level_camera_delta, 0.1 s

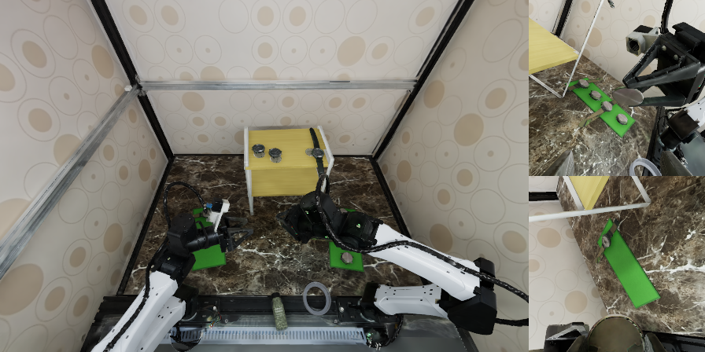R 62 617 327, -61 65 46, 51 76 -40, 39. L -53 616 306, 94 9 33, 33 -48 -81, 60. Camera 876, 1 77 64, 100 -1 0

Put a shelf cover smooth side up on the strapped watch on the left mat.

R483470499501500524496 L512467497509498493501
